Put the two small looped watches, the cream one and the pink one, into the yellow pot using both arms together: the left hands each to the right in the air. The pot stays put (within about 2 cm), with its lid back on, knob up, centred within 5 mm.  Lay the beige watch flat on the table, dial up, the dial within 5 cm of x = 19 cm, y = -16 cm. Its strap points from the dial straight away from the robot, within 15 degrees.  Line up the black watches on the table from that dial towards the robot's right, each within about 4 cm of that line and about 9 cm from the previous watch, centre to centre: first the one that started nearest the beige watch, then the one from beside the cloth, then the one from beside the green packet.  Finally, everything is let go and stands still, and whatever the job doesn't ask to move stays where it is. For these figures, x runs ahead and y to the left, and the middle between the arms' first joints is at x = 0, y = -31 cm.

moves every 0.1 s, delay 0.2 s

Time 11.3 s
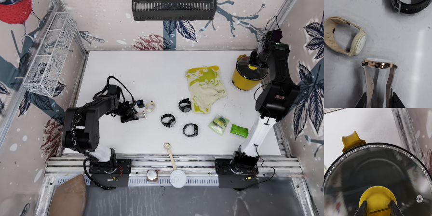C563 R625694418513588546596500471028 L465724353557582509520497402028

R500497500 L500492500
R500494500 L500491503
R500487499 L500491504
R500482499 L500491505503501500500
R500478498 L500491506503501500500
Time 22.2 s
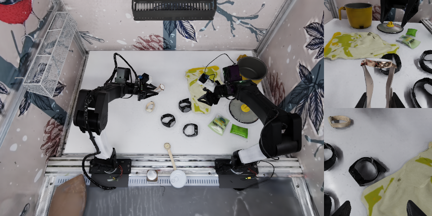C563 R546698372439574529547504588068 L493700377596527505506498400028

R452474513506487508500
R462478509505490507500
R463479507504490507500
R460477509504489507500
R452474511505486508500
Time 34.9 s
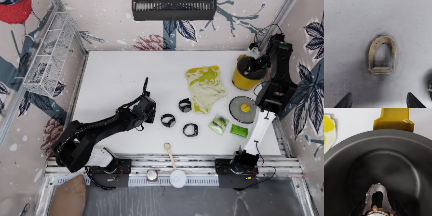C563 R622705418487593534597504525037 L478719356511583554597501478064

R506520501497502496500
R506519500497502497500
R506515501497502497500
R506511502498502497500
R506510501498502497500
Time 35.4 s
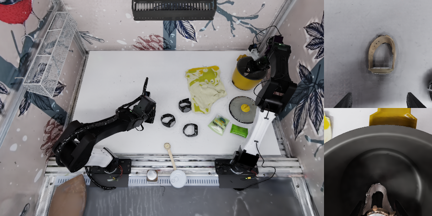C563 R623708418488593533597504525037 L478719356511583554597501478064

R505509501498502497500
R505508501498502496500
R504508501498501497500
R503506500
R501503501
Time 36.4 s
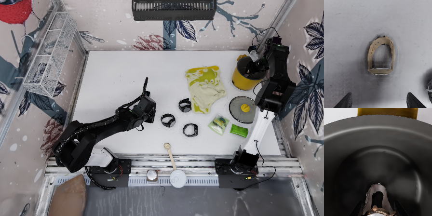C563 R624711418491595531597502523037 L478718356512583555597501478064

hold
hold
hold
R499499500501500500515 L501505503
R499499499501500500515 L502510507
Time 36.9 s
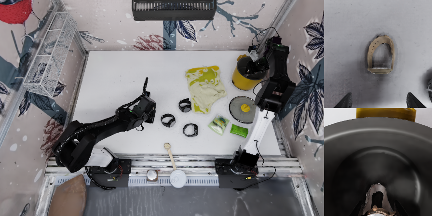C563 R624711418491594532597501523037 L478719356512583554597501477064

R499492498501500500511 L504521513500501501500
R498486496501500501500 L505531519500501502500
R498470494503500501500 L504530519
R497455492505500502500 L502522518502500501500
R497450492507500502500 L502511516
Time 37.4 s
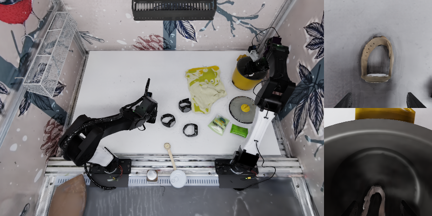C563 R624711418491594532597501523051 L480725358512584553597502476064

R492442489509499503520 L501507513
R486436486511497504520 L499508510
R485439486511496504511 L497508508
R473454483510493504500 L497508506499499502494
R462471480508489505500 L496506504499499502494
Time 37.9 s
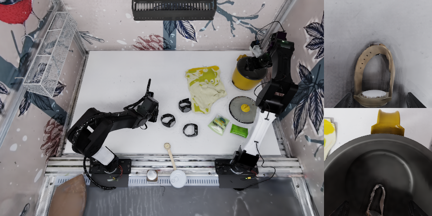C563 R622698417490592538597500524071 L482729362513582556597501476064

R458482480507486505500 L496505504499499502488
R453481486510484504500 L496504504499499502488
R452479490512483503500 L496504504499499502488
R451478489513483503500 L497503504500499502488
R465477494512487503500 L498502503500499501488
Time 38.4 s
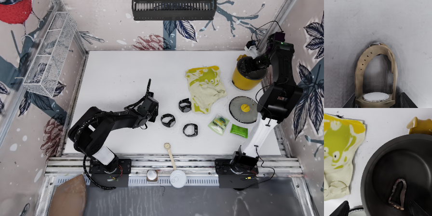C563 R610693410481590539594504535071 L482730363512582555597501476048

R465479493511487503500 L498502501499500502488
R464481491511486504500 L497502500499500502488
R457484486510484504500 L497502499499500502494
R463482489509487504500 L497502498499500501494
R463480490510487504500 L497502498499499501494
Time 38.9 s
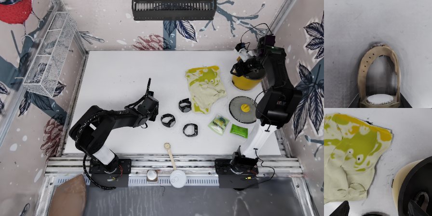C563 R595692406472587542587504550071 L482730364512582556597502476040

R462481489510486505500 L497502498499499501504
R456483484509484506500 L498502498
R461483487509486505500 L498502498
R461482486509486506500 L498495498
R460483486509486506500 L498489498
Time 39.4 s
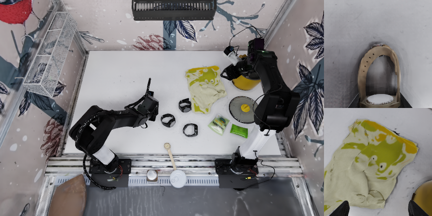C563 R580691402462583540577504563071 L482730364512582556597502476040

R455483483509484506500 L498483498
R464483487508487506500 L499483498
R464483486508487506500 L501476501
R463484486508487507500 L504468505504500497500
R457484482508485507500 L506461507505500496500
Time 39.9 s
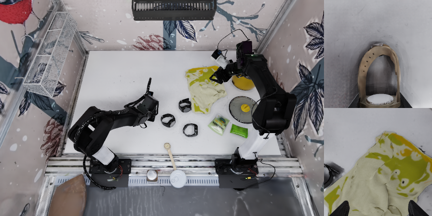C563 R565691398452580537566505575071 L480729362508585552597505476040

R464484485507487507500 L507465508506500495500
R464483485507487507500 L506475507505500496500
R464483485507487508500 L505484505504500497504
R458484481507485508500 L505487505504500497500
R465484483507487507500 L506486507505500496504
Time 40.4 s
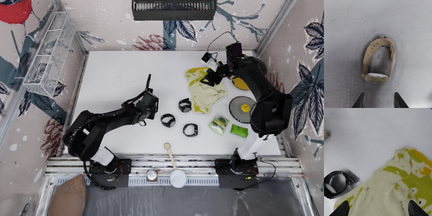C563 R552690394444576533555505583071 L480723362508585552597505477033

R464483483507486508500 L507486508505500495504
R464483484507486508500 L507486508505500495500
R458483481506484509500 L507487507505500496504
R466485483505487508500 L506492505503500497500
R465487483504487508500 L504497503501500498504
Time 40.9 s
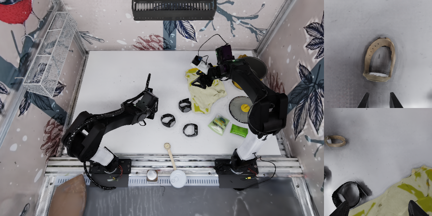C563 R538689390435572526541504591071 L480721362509584553597504477023

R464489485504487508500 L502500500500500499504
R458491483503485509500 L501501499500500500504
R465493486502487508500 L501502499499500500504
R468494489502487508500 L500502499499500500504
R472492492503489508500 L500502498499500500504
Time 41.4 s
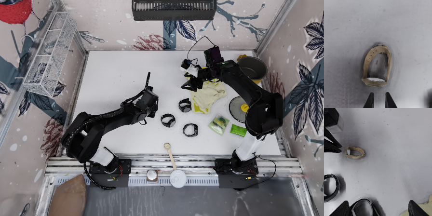C563 R523688384428567517526504596071 L481719364511582556597503477013

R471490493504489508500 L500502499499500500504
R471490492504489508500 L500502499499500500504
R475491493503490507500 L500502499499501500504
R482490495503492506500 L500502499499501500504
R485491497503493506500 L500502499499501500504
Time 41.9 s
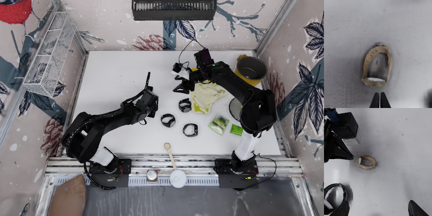C563 R513689381423564509515505599071 L481719364511582556597503477002

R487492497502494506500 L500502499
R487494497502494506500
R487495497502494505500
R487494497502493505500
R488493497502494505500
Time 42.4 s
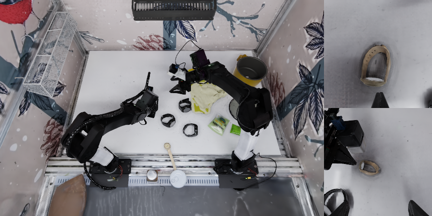C563 R508690380422562505510505599071 L481719364511583555597502477000

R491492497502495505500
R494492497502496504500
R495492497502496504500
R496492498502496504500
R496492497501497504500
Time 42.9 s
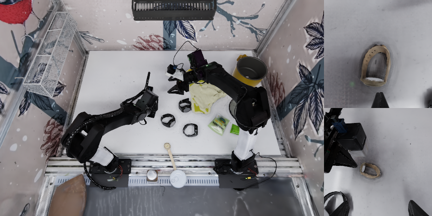C563 R506690380421561503507504600071 L481719364511583555597502477000

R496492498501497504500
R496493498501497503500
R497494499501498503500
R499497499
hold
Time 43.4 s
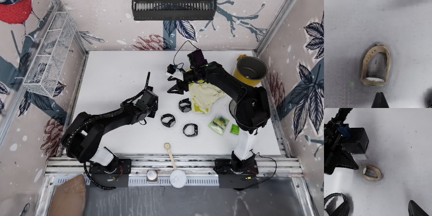C563 R505689379419559502505503600071 L481719364511583555597502476000

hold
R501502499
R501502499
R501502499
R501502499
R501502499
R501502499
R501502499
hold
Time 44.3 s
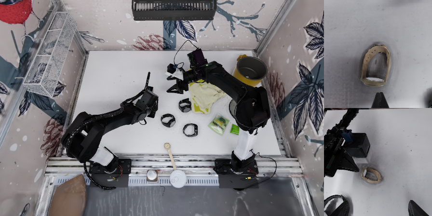C563 R505688379418557501504503600071 L481719364511583555597502476000

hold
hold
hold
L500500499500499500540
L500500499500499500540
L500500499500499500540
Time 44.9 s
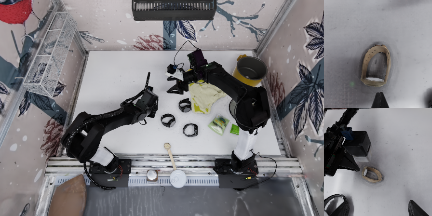C563 R505689379418558501504503600071 L481719364511583555597502476008

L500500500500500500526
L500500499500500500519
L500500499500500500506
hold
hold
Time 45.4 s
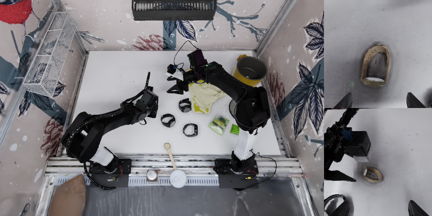C563 R505689379418558501504503600071 L481719364511583555597502476065

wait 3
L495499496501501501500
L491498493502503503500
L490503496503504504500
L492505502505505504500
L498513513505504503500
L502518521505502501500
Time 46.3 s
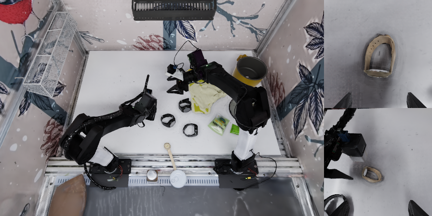C563 R505689379418558501504503600071 L478722361510584554597505474065

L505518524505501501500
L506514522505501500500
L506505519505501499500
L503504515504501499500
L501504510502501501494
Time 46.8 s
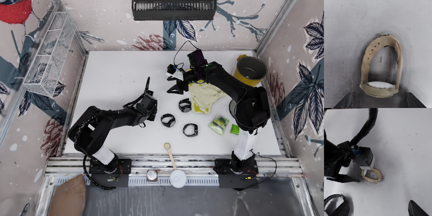C563 R505689379418558501504503600071 L479729365509583555596508473065

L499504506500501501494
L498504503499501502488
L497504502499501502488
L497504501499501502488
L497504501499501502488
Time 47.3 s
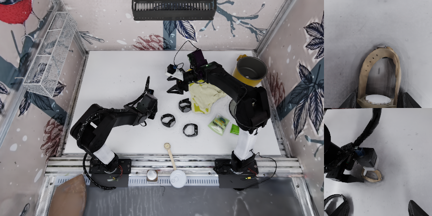C563 R505689379418558501504503600071 L480730368511581558596507473053

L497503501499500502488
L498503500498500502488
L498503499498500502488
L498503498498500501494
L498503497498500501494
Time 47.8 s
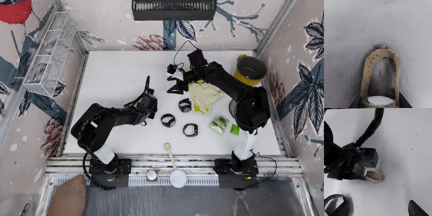C563 R505689379418558501504503600071 L480730368511581558596507472040

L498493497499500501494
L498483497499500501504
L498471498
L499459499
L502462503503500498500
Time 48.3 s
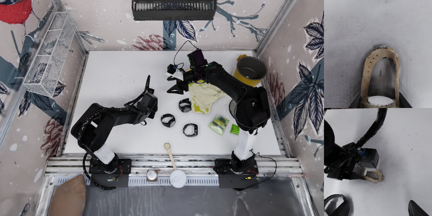C563 R505689379418558501504503600071 L479729368509582556596509472040

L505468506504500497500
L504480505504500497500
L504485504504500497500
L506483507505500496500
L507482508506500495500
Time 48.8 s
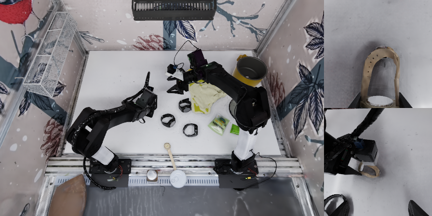C563 R505689379418558501504503600071 L478724366506585553595510472040

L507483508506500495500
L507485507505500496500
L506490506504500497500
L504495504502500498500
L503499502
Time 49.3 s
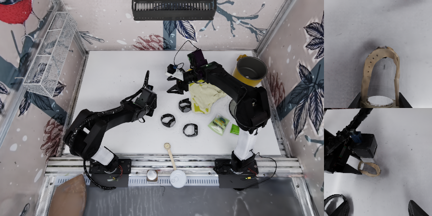C563 R505689379418558501504503600071 L479720367508583555596509472040

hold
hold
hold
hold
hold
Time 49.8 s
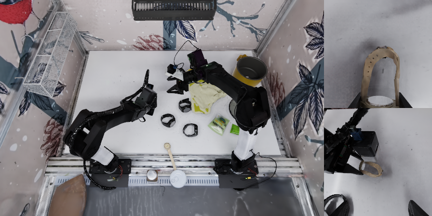C563 R505689379418558501504503600071 L479719368510582557596508472040

L502499500501503499500
L502498501502506497500
L505494503505513494500
L505492503507518492500
L506492502508522492500
L510492502509526491500
L513491502510528491500
L514490502510529491500
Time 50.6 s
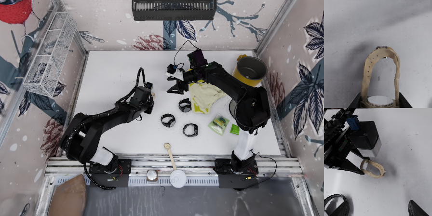C563 R505689379418558501504503600071 L481716370525576560591502459040

L516488501511530491500
L517486501512531491500
L516488499511531490500
L516492497510531490500
L517494496509531490500
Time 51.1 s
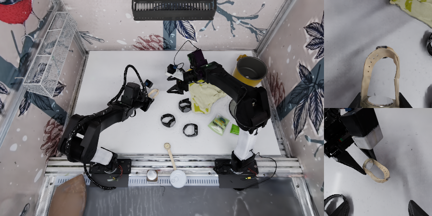C563 R505689379418558501504503600071 L484710374551564558576498435040

L518491496509531489500
L518486498509532487500
L517482500510531486500
L516483499508531485500
L516485495507532485500
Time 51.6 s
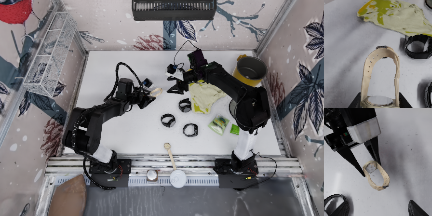C563 R505689379418558501504503600071 L487707376574552543552497415040

L515487493505531485500
L513489491503531485500
L510493488501526487500
L507496486499522489500
L503500484497515492500
